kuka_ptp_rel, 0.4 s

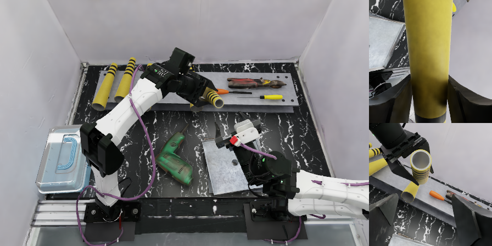R joints 76 45 33 30 54 -31, 200 -95 331, 91 36 18, 30 -91 30, 72. L joints -38 108 111 -53 14 -92, 339 -52 272, 36 -59 -72, 62 -42 66, 43. Camera -174 33 940, 51 1 -86, 0 -100 -1

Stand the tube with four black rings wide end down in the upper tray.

R: PTP_REL {A1 0.19, A2 0.33, A3 0.03, A4 0.67, A5 0.49, A6 -0.33}
R: GRIP(72.7)
L: PTP_REL {A1 -0.45, A2 -1.24, A3 -1.71, A4 0.50, A5 2.12, A6 -3.05}
L: GRIP(0.0)
